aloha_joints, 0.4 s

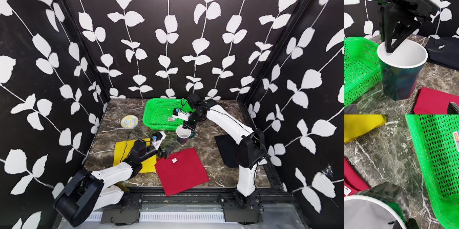R joints 34 113 106 -64 -15 -35, 358 -23 183, 14 39 -91, 94 -35 -1, 8. L joints -31 68 16 43 23 4, 262 70 176, 58 -80 -16, -81 -59 1, 91. Camera -122 58 880, 63 -1 -77, 0 -100 1
[-0.550, 1.192, 0.271, 0.751, 0.398, 0.062, 0.99, 0.590, 1.972, 1.855, -1.110, -0.270, -0.612, 0.09]

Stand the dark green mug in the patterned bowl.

[-0.556, 1.207, 0.266, 0.786, 0.392, 0.062, 1.00, 0.589, 1.975, 1.862, -1.122, -0.277, -0.614, 0.00]
